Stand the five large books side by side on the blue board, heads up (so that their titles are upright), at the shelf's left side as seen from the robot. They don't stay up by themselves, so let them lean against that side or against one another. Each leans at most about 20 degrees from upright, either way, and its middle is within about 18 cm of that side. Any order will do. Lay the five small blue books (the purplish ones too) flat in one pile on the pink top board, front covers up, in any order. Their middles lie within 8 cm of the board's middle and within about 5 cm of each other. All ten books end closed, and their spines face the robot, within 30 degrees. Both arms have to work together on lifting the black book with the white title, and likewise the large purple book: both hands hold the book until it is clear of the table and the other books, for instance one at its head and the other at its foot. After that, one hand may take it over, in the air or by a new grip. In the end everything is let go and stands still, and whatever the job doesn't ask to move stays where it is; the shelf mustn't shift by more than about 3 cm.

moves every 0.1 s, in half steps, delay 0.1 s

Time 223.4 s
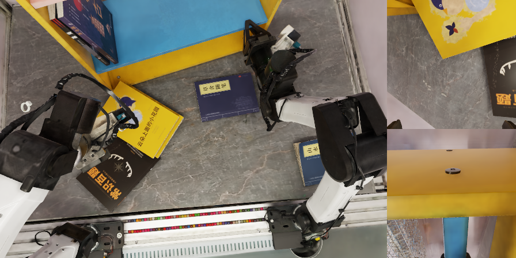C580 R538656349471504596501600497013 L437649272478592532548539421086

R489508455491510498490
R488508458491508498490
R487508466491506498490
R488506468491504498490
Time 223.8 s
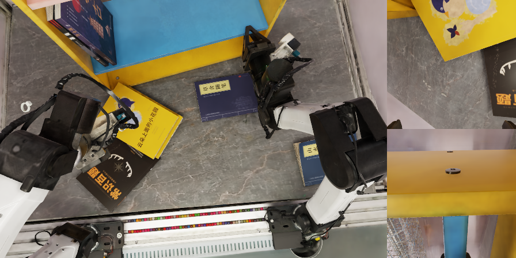C580 R539656345476503597501600497013 L437649272478592532548539421086

R487506466491504498490
R485506466491502498490
R485506466491502498490
R486506468491502498490
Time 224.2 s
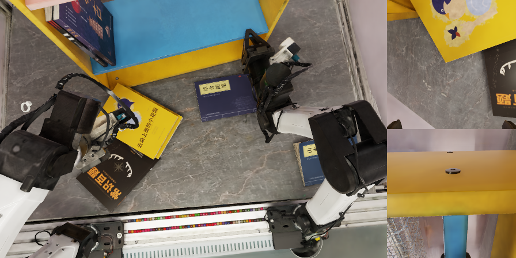C580 R539656343478504597501600497013 L437649272478592532548539421086

R484506470491500498490
R485506474491500498490
R486506478491498498490
R484506481491498498490
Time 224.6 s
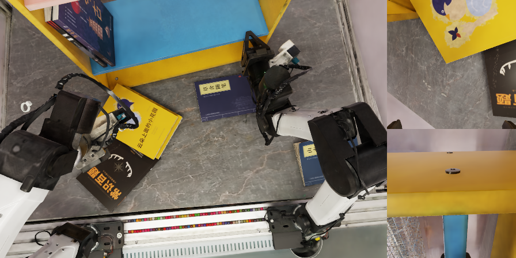C580 R539656342479504598501600496013 L437649272478592532548539421086

R484506481491498498490
R484506481491498498490
R484506481491498498490
R484506481491498498490
R484506481491498498490
R484506481491498498490
R486506480491498498490
R484506481491498498490
R484506481491498498490
R484506472491498498490
R483506465491498498490
R484506458491498498490
R483506456491496498490
R483506465491494498490
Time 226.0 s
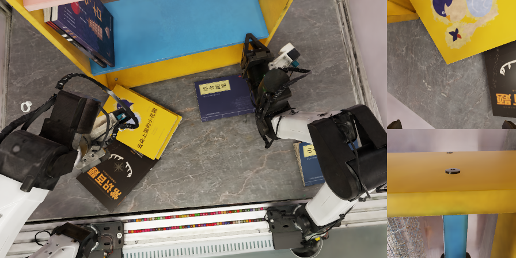C580 R539656340481504598501600496013 L437649272478592532548539421086

R484506470491494498490
R488506482493494497514
R493506487493492497507
R493506487493492497525
